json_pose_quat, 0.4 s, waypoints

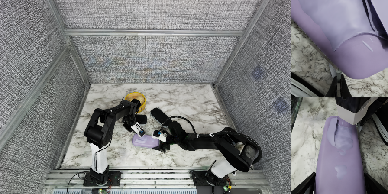R 198 0 39, 11 79 -60, 99 -14 -1, 80. L 282 139 22, -17 -13 -98, -67 74 2, 5. Camera -121 68 877, 64 -1 -77, 0 -100 0
{"right": {"position": [0.198, 0.000, 0.039], "rotation": [0.295, -0.677, -0.586, -0.334], "gripper": 0.080}, "left": {"position": [0.282, 0.139, 0.022], "rotation": [0.104, 0.359, -0.927, 0.031], "gripper": 0.005}}

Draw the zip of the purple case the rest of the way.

{"right": {"position": [0.199, 0.000, 0.039], "rotation": [0.290, -0.675, -0.590, -0.333], "gripper": 0.061}, "left": {"position": [0.281, 0.139, 0.021], "rotation": [0.114, 0.365, -0.923, 0.038], "gripper": 0.015}}
